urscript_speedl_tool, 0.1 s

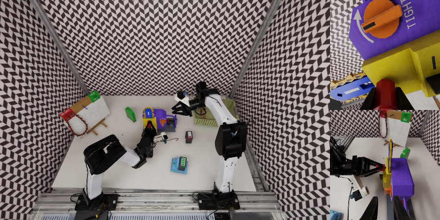R 49 638 515, -91 41 -2, -2 0 100, 24. L -98 742 492, -3 1 100, -40 92 -2, 26. Camera 878, 0 78 63, 100 0 0

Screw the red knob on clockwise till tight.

speedl(in_tool([0.000, 0.000, 0.000, 0.00, 0.00, 0.00]), a=5) # right
rq_move(190) # right
speedl(in_tool([0.000, 0.000, 0.000, 0.00, 0.00, 0.00]), a=5) # left
rq_move(208) # left
